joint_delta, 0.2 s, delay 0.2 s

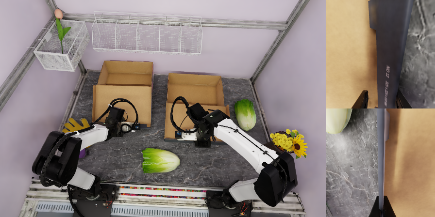R joints 36 84 67 -67 5 -55, 227 -159 129, 13 0 -99, 99 0 13, 5. L joints -16 86 37 -8 -12 74, 334 243 36, 56 5 -83, -83 -4 -56, 37. Camera -118 4 908, 55 1 -83, 5 -100 2

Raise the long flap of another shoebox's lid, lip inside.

R500500500500500500495 L500506497500513506499
